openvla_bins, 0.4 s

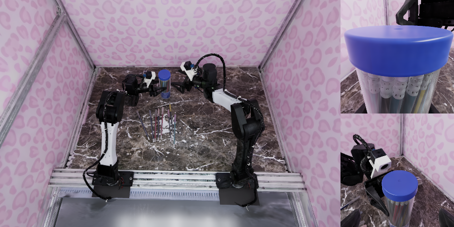R 35 -189 967, -90 -26 36, 41 -80 45, 92. L -40 -170 1063, 98 -19 9, 21 85 -48, 63. Camera 963, -2 -49 -87

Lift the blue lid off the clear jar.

128 128 128 128 128 128 255 128 128 127 128 128 128 59
